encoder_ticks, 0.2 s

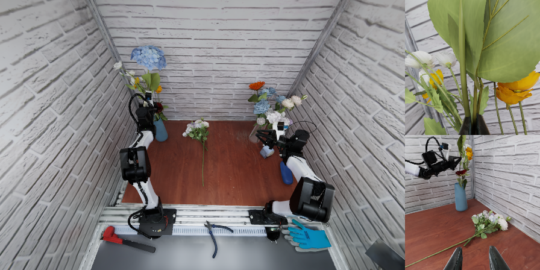R joints -17 79 49 33 -81 4, 353 -243 310, 46 89 0, 89 -46 -2, 22. L joints 9 108 81 43 2 16, 575 389 381, 95 12 28, 20 -94 -27, 4. Camera -131 64 894, 63 0 -78, 1 -100 1
1850,2944,2609,2421,1131,2089,22,2154,3278,2975,2541,2069,2233,4

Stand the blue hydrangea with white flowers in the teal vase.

1850,2944,2609,2421,1131,2089,22,2149,3297,2960,2553,2063,2232,0
